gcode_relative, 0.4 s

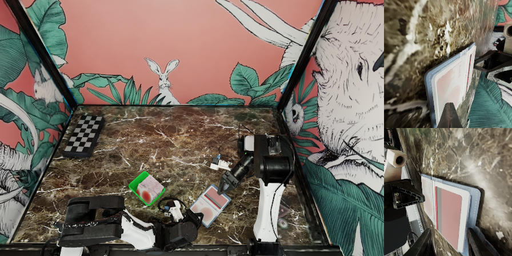R 235 -205 31, -51 61 -60, 45 -40 -80, 44. L 139 -115 20, 61 -59 -53, 38 -36 85, 0. Camera -128 -75 881, 63 -1 -77, 0 -100 1

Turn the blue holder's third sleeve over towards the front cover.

T1 G91 G1 X-5.0 Y5.2 Z5.9 A0.0 B0.0 C0.0 S44.2
